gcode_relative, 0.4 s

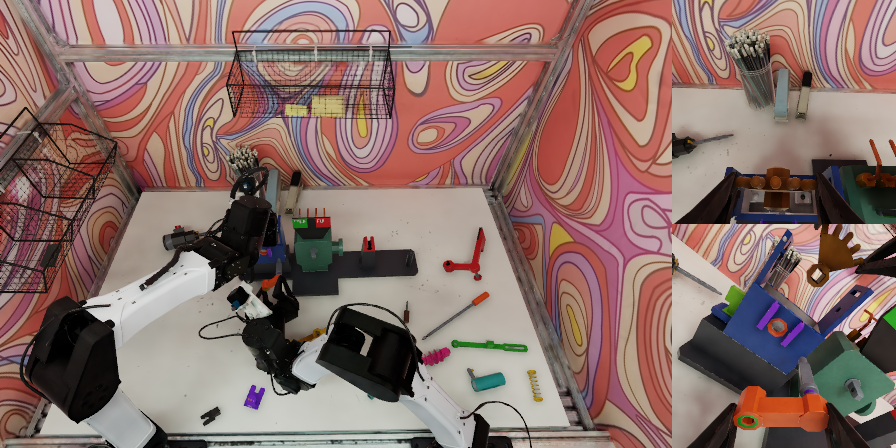R 337 91 93, 99 8 -8, 11 -79 60, 60. L 447 122 213, 87 4 -49, 4 -100 -2, 55. Camera -129 -56 880, 64 0 -77, -1 -100 0

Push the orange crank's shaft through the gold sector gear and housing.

T1 G91 G1 X-0.7 Y9.9 Z-2.6 A-18.8 B-2.7 C0.0 S47.7
T2 G91 G1 X-0.5 Y0.4 Z-19.1 A0.4 B0.2 C0.2 S43.0
